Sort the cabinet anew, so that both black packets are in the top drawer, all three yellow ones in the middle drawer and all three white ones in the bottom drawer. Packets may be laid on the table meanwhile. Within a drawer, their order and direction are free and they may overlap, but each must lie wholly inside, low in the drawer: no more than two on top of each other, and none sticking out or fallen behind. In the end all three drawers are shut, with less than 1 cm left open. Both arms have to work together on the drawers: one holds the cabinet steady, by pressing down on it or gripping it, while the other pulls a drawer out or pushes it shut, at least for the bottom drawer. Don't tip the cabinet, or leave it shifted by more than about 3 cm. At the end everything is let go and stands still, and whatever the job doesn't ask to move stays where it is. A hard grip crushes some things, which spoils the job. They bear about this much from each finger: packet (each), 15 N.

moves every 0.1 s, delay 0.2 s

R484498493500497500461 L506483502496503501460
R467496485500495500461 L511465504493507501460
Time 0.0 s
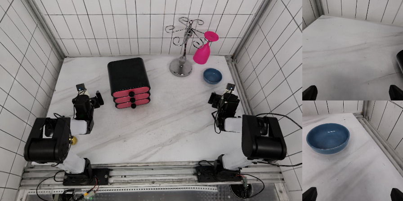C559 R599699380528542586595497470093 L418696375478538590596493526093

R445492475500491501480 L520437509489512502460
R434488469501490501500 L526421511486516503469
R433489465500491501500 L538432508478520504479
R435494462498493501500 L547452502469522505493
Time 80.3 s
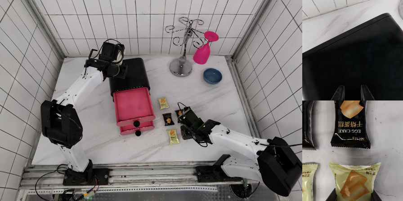C559 R548714333493592539598499521037 L463670395518577561596499473023

R498503497 L499523494493500503500
R499502498 L499523494493501502500
L500523494493501502500
L500523494493501502500
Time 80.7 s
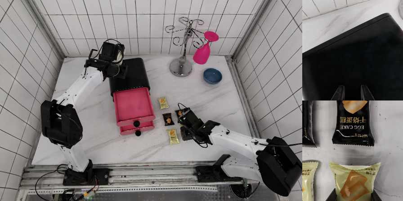C559 R547715332491592537598500522037 L463670395518577561596499473023

L499523494493501502500
L499523494493500503500
R501500500500500500516 L499523494493500503500
R500500500500500500516 L499523494493500503500
R500500500500500500509 L500523494493501502500
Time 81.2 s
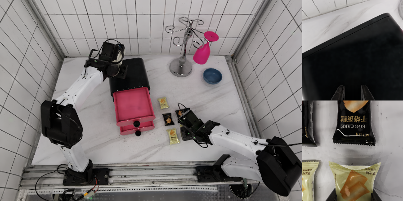C559 R547715332491593537598501522040 L463670395518577561596499473023

L500523494493501502500
R499483506501500500500 L500523494493501502500
R498466512503500500500 L499523494493501502500
R494466532507500501500 L499523494493500503500
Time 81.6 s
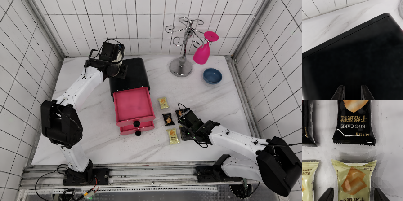C559 R547715332491593537598501522052 L463670395518577561596499473023

R490473551511499503500 L499523494493500503500
R493489553510499501500 L499523494493500503500
R491497550510498501500 L499523494493501502500
R488496539510497502500 L500523494493501502500
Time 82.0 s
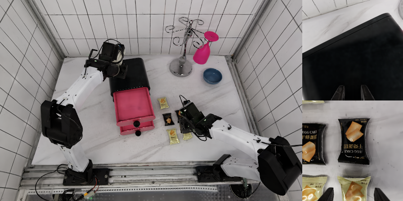C559 R546708341491591541598501520052 L463670395518577561596499473023

R488495531510497503500 L500523494493501502500
R490493522508498503500 L499523494493501502500
R493492516506499502500 L499523494493500503500
R495492512504499502500 L499523494493500503500
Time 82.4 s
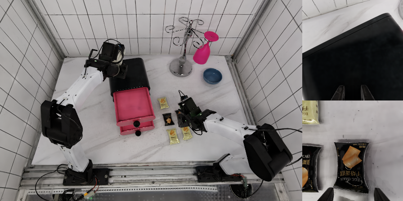C559 R544711349490589545598500521052 L463670395518577561596499473023

R497492509503499501500 L499523494493501502500
R497493509503499501500 L500523494493501502500
R497493508503499501500 L499523494493501502500
R497493508 L499523494493500503500
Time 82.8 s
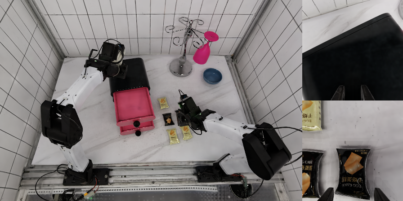C559 R543711351489588547598500522052 L463670395518577561596499473023

R497494506 L499523494493500503500
R498497503 L499523494493500503500
L499523494493501502500
L500523494493501502500
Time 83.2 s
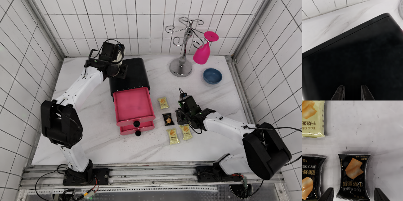C559 R542709353488586549597501523052 L463670395518577561596499473023

L500523494493501502500
R500503501 L499523494493501502500
R500506502 L499523494493500503500
R500506502 L499523494493500503500
R500507502 L499523494493501503500
R500507503 L500523494493501502500
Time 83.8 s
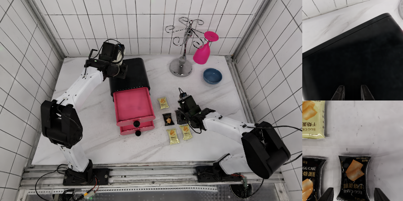C559 R542710353488586549597501523052 L463670395518577561596499473023

R500507502 L500523494493501502500
R501509501 L499523494493501502500
R501510500 L499523494493500503500
R502509499 L499523494493500503500
